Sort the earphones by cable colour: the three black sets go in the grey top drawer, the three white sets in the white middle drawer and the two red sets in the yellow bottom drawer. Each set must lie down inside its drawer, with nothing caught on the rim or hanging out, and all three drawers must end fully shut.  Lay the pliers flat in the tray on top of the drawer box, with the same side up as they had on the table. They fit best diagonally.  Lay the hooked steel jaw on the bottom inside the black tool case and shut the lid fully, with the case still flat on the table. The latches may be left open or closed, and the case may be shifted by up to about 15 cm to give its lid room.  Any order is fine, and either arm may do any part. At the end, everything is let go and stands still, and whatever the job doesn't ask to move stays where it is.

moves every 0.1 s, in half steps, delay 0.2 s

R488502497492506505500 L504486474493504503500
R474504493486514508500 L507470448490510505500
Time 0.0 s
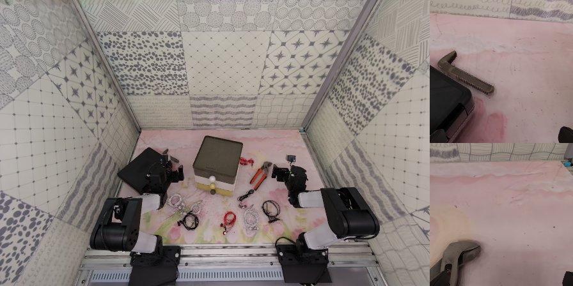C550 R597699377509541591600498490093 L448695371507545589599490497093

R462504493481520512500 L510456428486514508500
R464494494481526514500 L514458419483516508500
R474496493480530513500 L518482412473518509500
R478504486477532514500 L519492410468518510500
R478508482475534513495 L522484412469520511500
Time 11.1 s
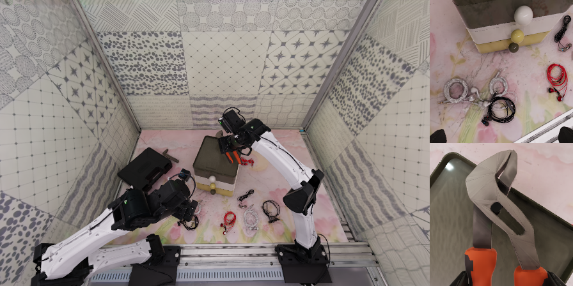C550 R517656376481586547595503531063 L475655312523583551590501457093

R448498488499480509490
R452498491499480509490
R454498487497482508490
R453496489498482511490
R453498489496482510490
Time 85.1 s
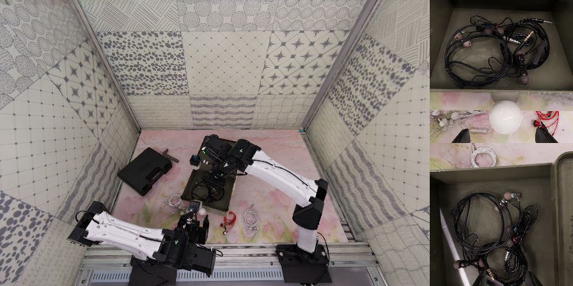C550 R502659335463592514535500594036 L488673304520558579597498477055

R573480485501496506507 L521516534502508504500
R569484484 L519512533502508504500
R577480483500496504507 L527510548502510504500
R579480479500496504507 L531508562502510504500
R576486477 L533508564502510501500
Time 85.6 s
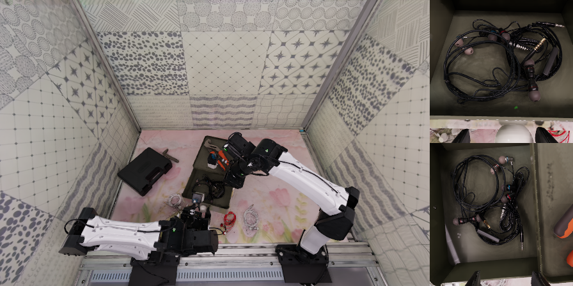C550 R516654334462591516536498593046 L490674311519558579597500477055

R551494480 L541504566502512501500
R524500484496496500500 L545504571503514502500
R509508489494496498500 L544504568503512499500
R506510490494496498500 L544502566504512498500
R505508492493498500500 L544498558504512498500
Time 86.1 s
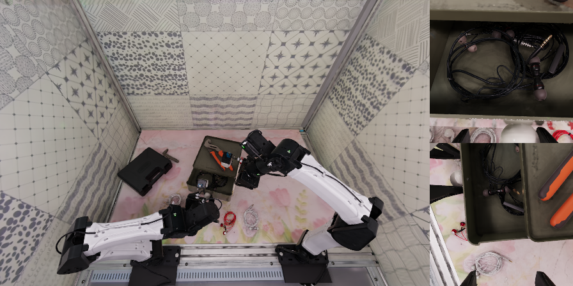C550 R525651332461590518536497593049 L493675326516559579598502479055

R504508493494498501500 L541494554505512496500
R504508493 L541488547504510493500
R503506495 L538482538506510490500
L536480532506508490500
R503496499 L533482530506508490500
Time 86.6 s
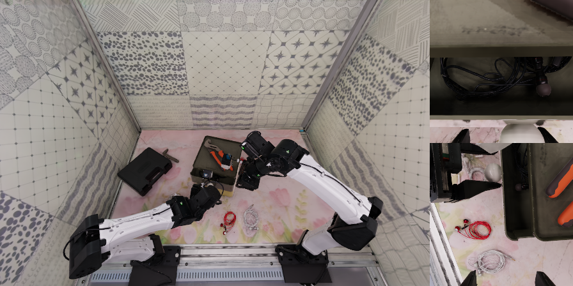C550 R525653331461591514534500594049 L495678336516561578597504476055

R503496499 L530482528506506490500
R503496499 L528482527506504490500
R500496500 L529482525506504490500
L527482522506504490500
L525482520506504490500
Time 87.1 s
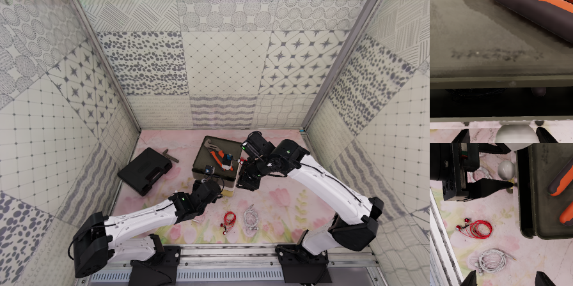C550 R525652331461591514534500594049 L497678339518561577597504475055

L525482520505504492500
L523482519505504492500
L523484517506504490500
L521484511506502490500
L520486510505502492500
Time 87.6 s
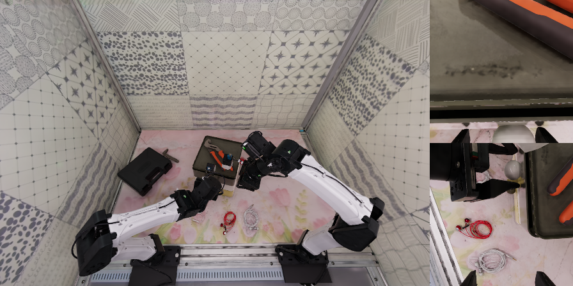C550 R526652331461591514534500594049 L498677341518561577597504474055

L518486509505502492500
L518486509505502492500
L516486508505502492500
L513490506504502493500
L510492504
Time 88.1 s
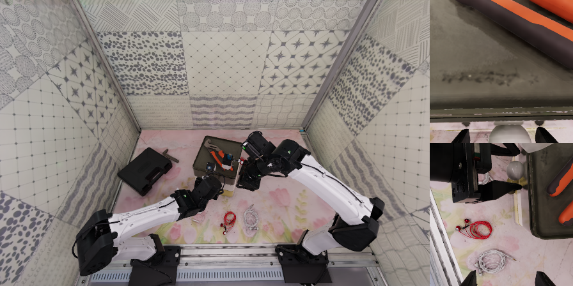C550 R525652331460591514534500594049 L499676342520559578597502474055

L504496500
L504496500
L504496500
L504496500
L504496500
L504496500
L503496502
L503496502
L503496502
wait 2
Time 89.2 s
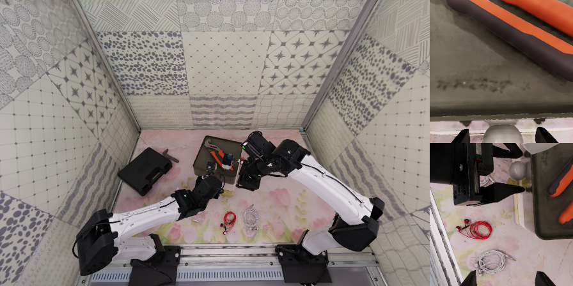C550 R525652331460591515534500594049 L500676342521558578596501473055

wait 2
L492500471
L484500443
L473504424
L454524412496494507500
L443548407491490514500
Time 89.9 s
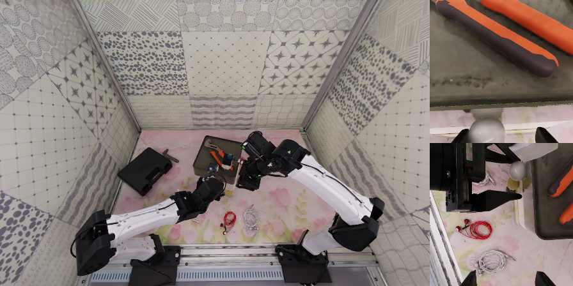C550 R525652331460591515534500594049 L503671337528554580595496470055

L437564413490488520500
L431570414491486522500
L426566418493484522500
L426562422494484520500
R486524489500500500505 L421560426497484519500
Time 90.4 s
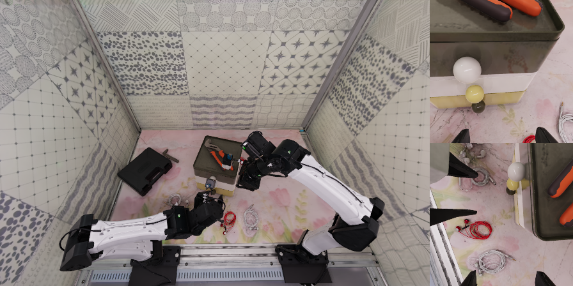C550 R525652331460591515534500594049 L503673319532555577594493466055

R470546476500500500505 L418558432501482522500
R458562466 L417556433502482523500
R461534475 L421546464507482523500
R457526485505504508505 L422532470509482520494
R451526488506504509505 L426520467511482516494
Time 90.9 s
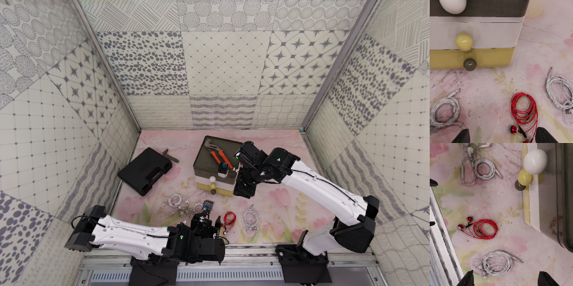C550 R522663325464593511532501595053 L500681300531560574594494465055

R444546476506502506500 L431520449511488516500
R457534482504502505500 L433512474514486516500
R452536491502504504505 L434500508515484514500
R443542497502504501505 L440490531516484512500
R431562489499500497500 L447488531516490515500
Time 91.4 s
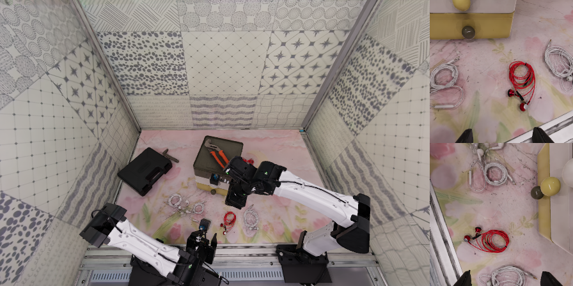C550 R515670322462592513533500594060 L496686289529562573595493469050

R448554488 L453488529517494518500
R448552496499500494500 L454490528519496519500
R444548502 L458490525516498520500
R431558501500500496500 L463492521514500519500
R442540501 L468496517512500519500
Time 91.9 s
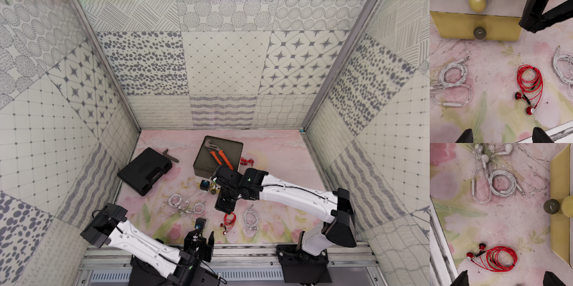C550 R505681320466593511532500595062 L494685291526560576596492473050

R439534506500496496508 L473500513509500515500
R436532512500494493508 L477502509508502514500
R433536512499492490500 L484504506505502510500
R442554506495488478500 L492502502501502506500
R456556503495486471500
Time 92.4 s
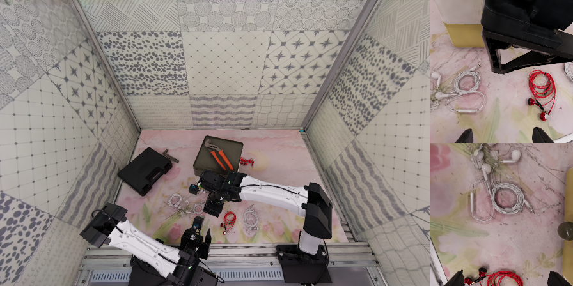C550 R493691322470595510530500595069 L490684293522557579596500473050

R463548503493484470500
R478544501495484471506
R490536496494486472507
R497532493494486475500
R499528490495488478500
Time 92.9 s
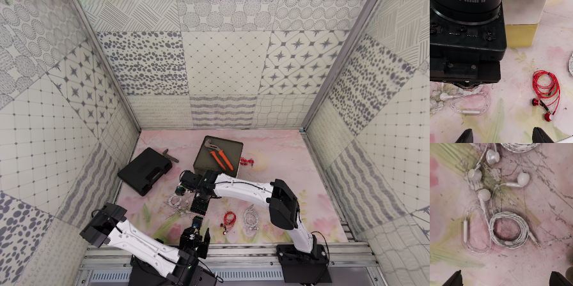C550 R483701325482598506524499597075 L490684293522557579596500473050

R502526489494490480500
R502524489496490481500
R502524489495490482500
R502524489495490482500
R503524488495492482500
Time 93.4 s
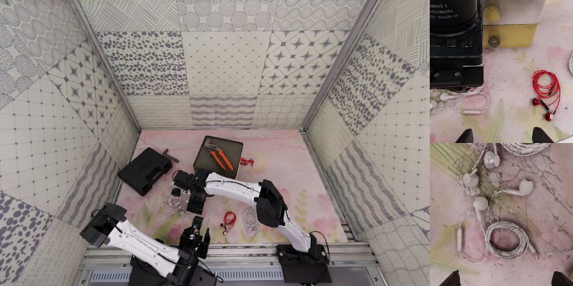C550 R481704327489599504520499598076 L490684293522557579596501473050

R506520487495492485500
R510516485497494486500
R512512484498494489500
R509510486498494492500
R506510487498494492500
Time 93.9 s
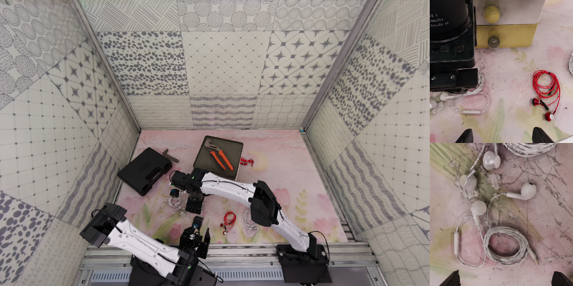C550 R480706327493600502518499598076 L490684293522557579596501473050

R506510487498496492500
R505510489497496493500
R505510492499498494500
R505504496
hold
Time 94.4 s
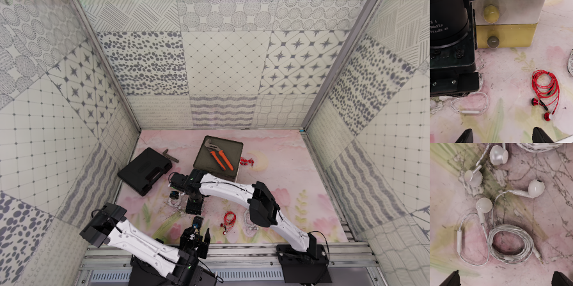C550 R481707325496600501516499599076 L490684293522557579596500473050

hold
hold
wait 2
R503530507500498500500
R506560513500494500500
R507562511
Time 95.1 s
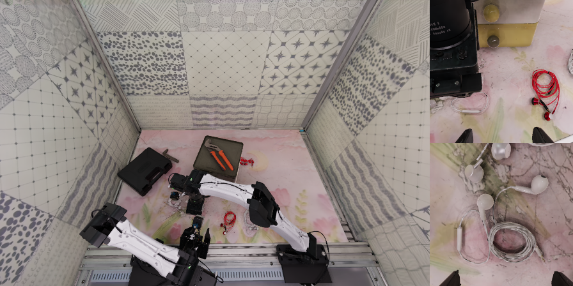C550 R481707325496600501516499599076 L490684293522557579596500473050

R501556513
R492544516501500506500
R493538515501500506500
R497536512
R501528510
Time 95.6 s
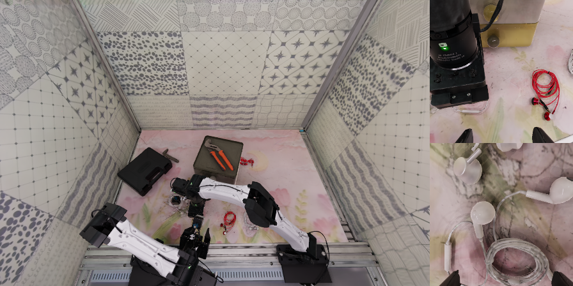C550 R482717325497600501513499599076 L490684293522557579596500473050

R502518511
R504512509
R506510509
R506510509
R507510507
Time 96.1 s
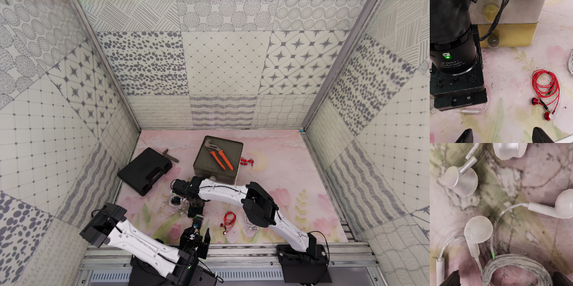C550 R481719325497600501512499599076 L490684293522557579596500473050

R505508508
R504504505
R501500503499502502460
R500500500499500502460
R502500497499500502478
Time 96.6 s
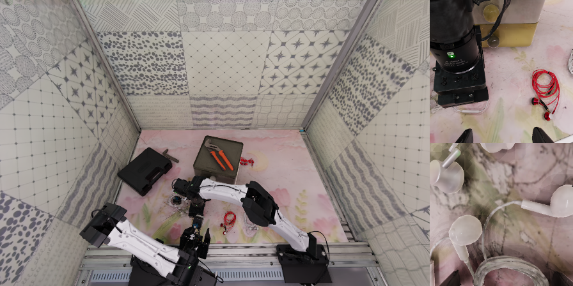C550 R482720326497600502513498599058 L490684293522557579596500473050

R500500496500500500481
R500500496498500499481
R502500497498500499481
R501486498
R502472497
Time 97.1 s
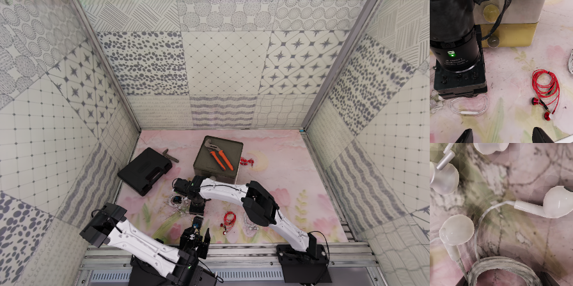C550 R482720327496600502513499599055 L490684293522557579596500473050

R502436497
R501402498
R494408501
R500438500
R510468495
R508476495
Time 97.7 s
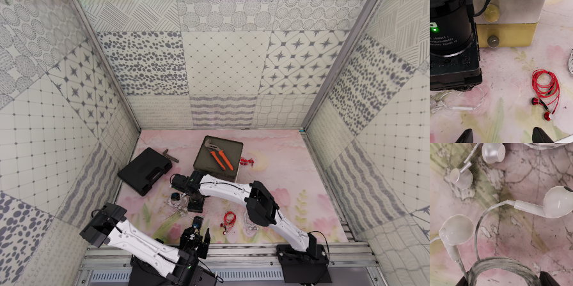C550 R481711327496600502513499599055 L490684293522557579596500473050

R501476498
R499474502
R496476502
R493476503501502506490
R493480503501502506490
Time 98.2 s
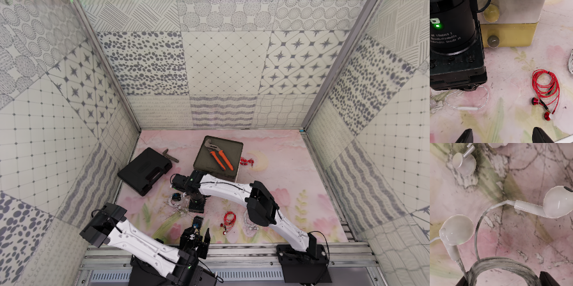C550 R483711326499600500513500599055 L490684293522557579596500473050

R494484501
R497486501
R497488501
R498488503
R499494502
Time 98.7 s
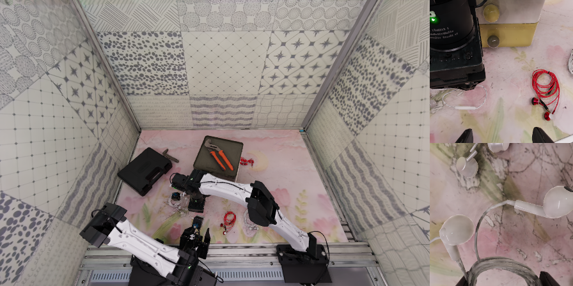C550 R483709326498600501513500599055 L490684293522557579596500473050

hold
hold
hold
R525490487502502501490
R550480477502504504490
R566470471503506507490
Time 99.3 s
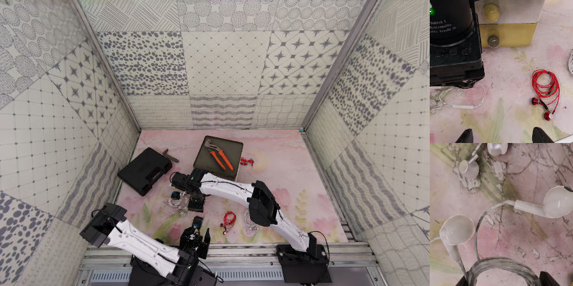C550 R483708326497600501514500599055 L490684293522557579596500473050

R558462475506508513490
R552468478508510514490
R552482478507510511490
R555486476505510510490
R557484474505510510490
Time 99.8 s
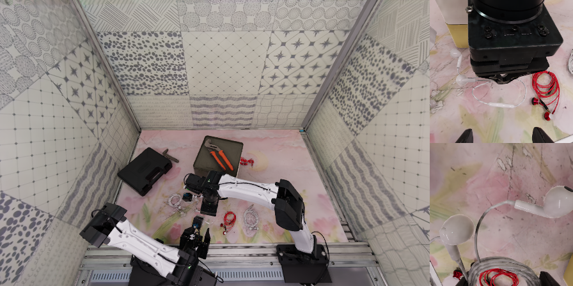C550 R499698319492600503519499598055 L490684293522557579596500473050

R557482474505508508490
R556476479506510509490
R559474481505510508490
R561478482505510508490
R562472492506510506490
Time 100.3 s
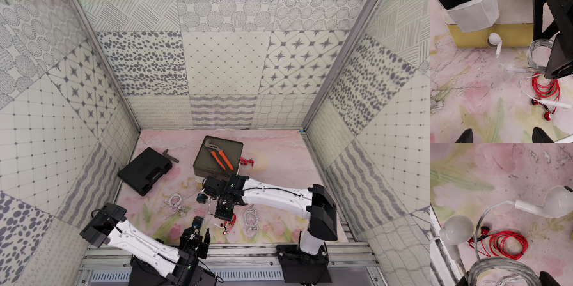C550 R513691313486599506525498597055 L490684293522557579596500473050

R563466497504510505490
R562466504503510502490
R560464517503510499490 L505502529504498500500
R555462525501508498490 L511506557507498500500
R549464531500506496490 L517504575509500496500
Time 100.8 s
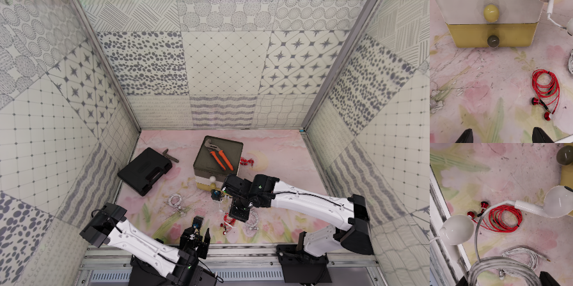C550 R524679313477597511532497595055 L490684294522558579596501473050

R527476522 L531498579515506495500
R509488508 L542492579519512493500
R502504501498494496490 L547490575520512494500
R498508499498494496490 L551486577519512493500
R494508501 L555482577518512490500
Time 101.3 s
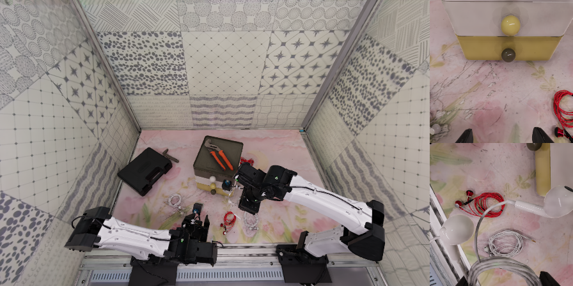C550 R531673317479597512537497593055 L488689310517555582597503478050

R493508503 L555482575516512489500
R492506505 L552478552513514487500
R492506505 L553476543511514486500
R493506503 L546476539510512488500
R496508502 L538482541510508488500
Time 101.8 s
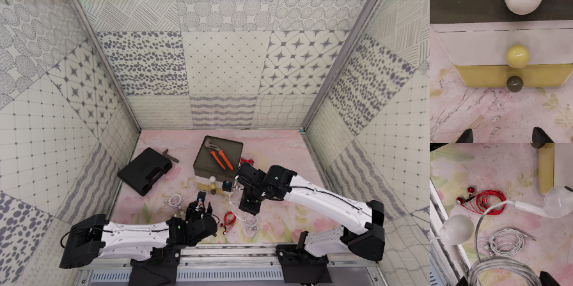C550 R531673317479597511535497594055 L492690322519549585597505476050

R498504503 L534484536509508489500
L533484530509506486500
L531480526509506486500
L527482524509506486500
L526482523507504488500
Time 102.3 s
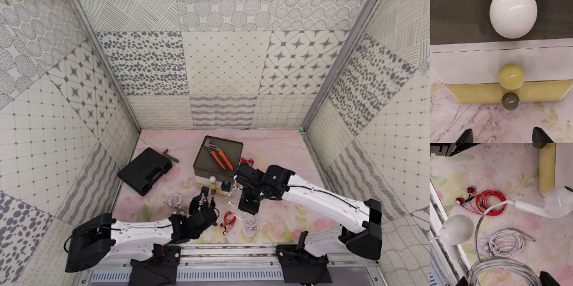C550 R531674317479597511534497594055 L494690328520547586597505474050

L524484525506504487500
L525482520506504487500
L523480517506504487500
L521480511506504487500
L518482509505502489500
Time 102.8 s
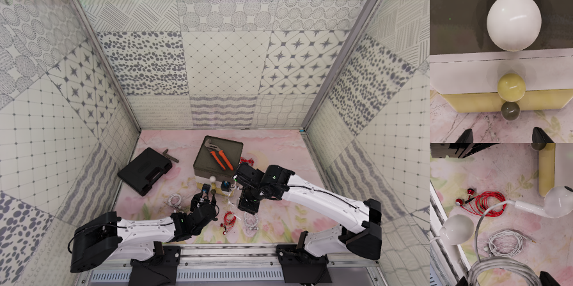C550 R530674317479597511534497594055 L495691331521546586596505474050

L516482508505502489500
L516484508505502489500
L515484507504502490500
L511486505503500492500
L508490503503500495500
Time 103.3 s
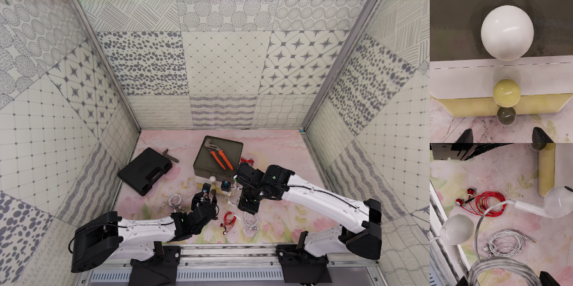C550 R530674317479597511534497594055 L496690332523544587596503473050

L505492503
L503494502
L502496501
hold
hold
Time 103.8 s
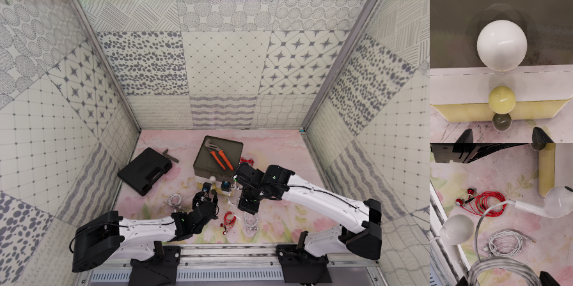C550 R530674317479597511534497594055 L497689332524543587596501473050

L509508527
L518518554
L518516549
L523500538502502494500
L527486529505506489500
L524486522504504490500
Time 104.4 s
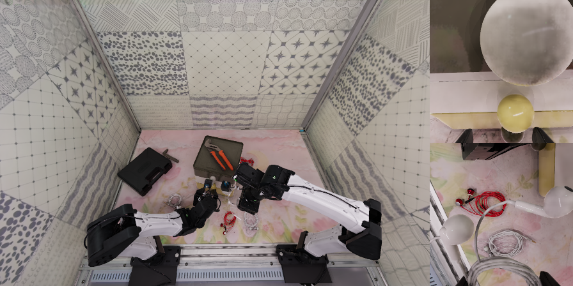C550 R530674317479597511534497594055 L497694339520545587597504475050

L515492514503504495500
L513490506503504495500
L510490504
L507494504
L505496503
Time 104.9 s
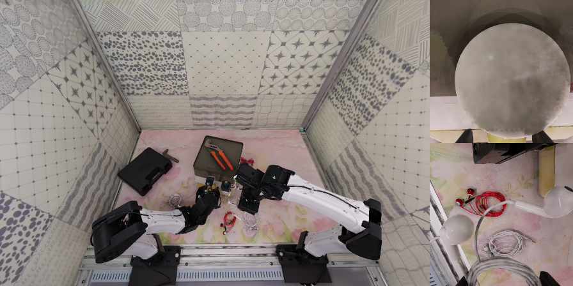C550 R530674317479597511534497594055 L500693341523543587596502474050

L503498502
L503498502
L502498501498500499470
L502498501500500500470
L500498500500500500484
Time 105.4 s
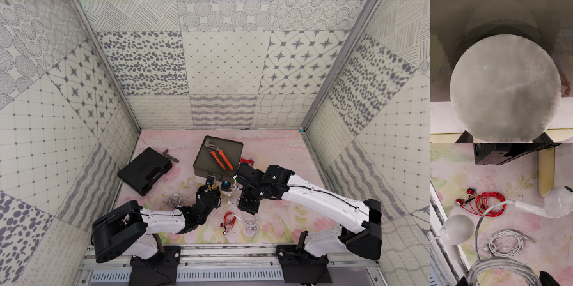C550 R530674317479597511534497594055 L500692341524543587596501473035

L500498500500498500493
L500498500500498500492
L500498500500498500492
L494500487
L491500473
L482500446
L474500422
L469500414
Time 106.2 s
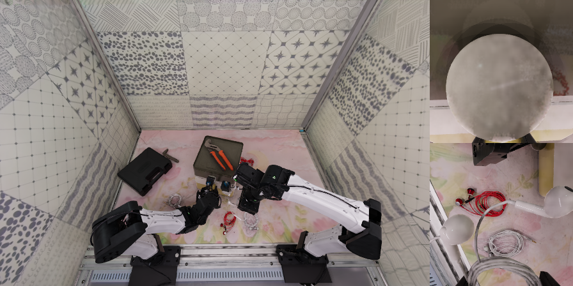C550 R530674317479597511534497594055 L500692339524543587596501473028

L467500413
L467500413
L468502416
L468500423
L471500437500498500490
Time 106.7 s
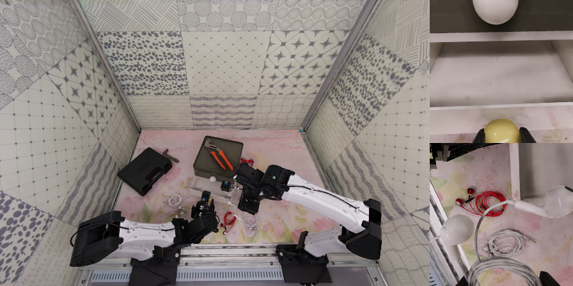C550 R530674317479597511534497594055 L495692321524543587596501473028

L475500446
L477500457
L479500466
L482498472
L483498478
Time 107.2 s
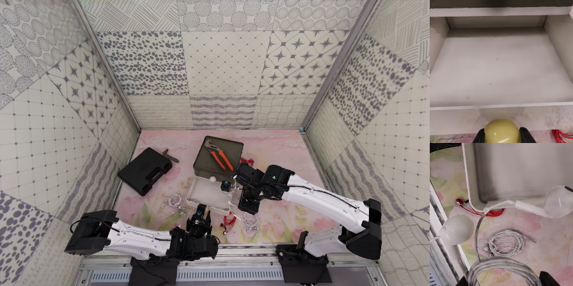C550 R530674317479597511534497594055 L492692311525543587596501472028

L484498480
L485498483
L485498483
L485498483
L485498490
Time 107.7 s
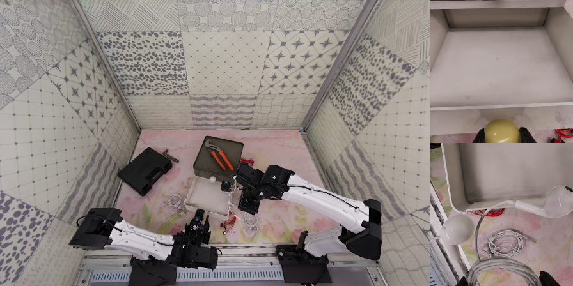C550 R530674317479597511534497594055 L491692306524543587596501472028

L486498496
L488498500
L489498502
L489498502
L489498502
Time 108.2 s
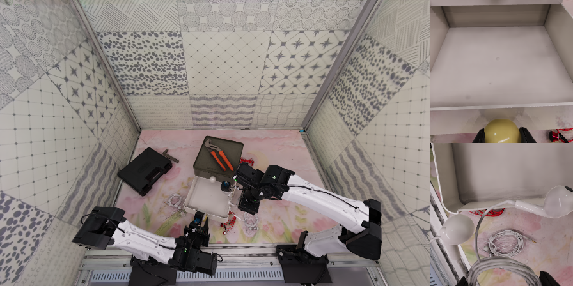C550 R530674317479597511534497594055 L491692305524544587596501472028

L491498504
L492498505
L493498503
L493498503503498499515
L495498504503498499515
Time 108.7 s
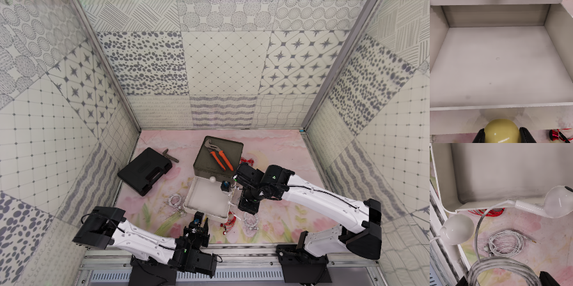C550 R530674317479597511534497594055 L491692304525544587596501472028

L495498504503498502511
L496500502503502507500
L497502501502502508500
L497502501502502508500
L499502502500502507500
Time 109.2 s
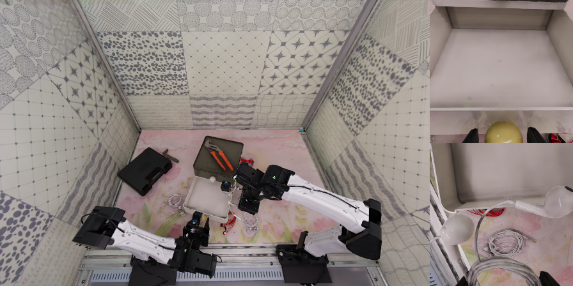C550 R530674317479597511534497594055 L490692305524542587597498474041

L500502500501502506500
hold
hold
hold
L498498485499502502512
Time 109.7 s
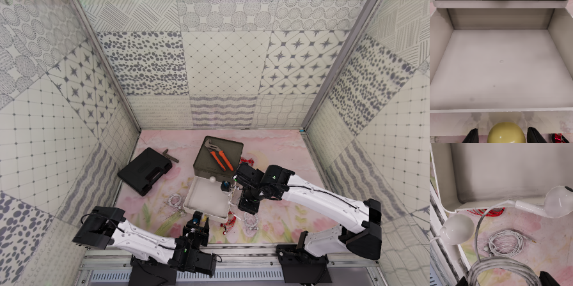C550 R530674317479597511534497594055 L490692305523542588597500474041

L494494472500500500512
L488488452498500499507
L478482441
L469470466485488493500
L463462495471480493500
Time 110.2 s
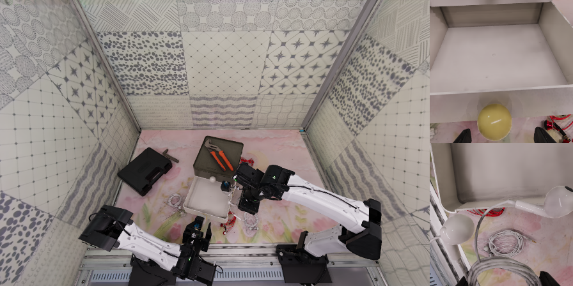C550 R530674317479597511534497594055 L491691297527542586595503469053

L454456528459474498506
L455460533453478503506
L450468542454484516507
L448476545455490526500
L462490526465500525500
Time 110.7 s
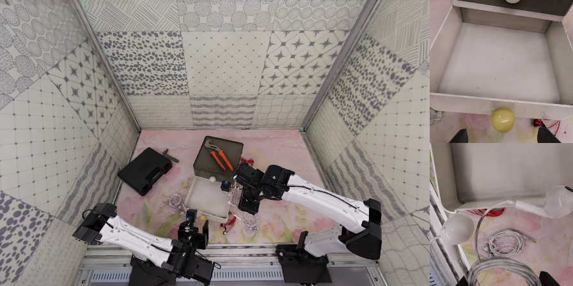C550 R530674317479597511534497594055 L486680302519557580598488485060

R472504511 L466496521468506525500
R445508524 L467498519469510523500
R429508533 L463494529470504517500
R414500538505502508490 L464490531473506513508
R411492536506502509490 L465494530473510513508
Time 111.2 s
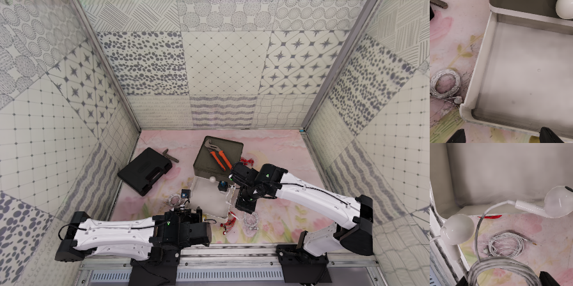C550 R526678320483598509534498594055 L476675312503572570600499496062

R414490535506500509490 L469496530475510513500
R419502534506500509490 L469498535475514510500
R429512531506502506490 L468500539474514507500
R443510523504502505490 L480500535479516503500
R457514515506500506490 L485508535481520500508
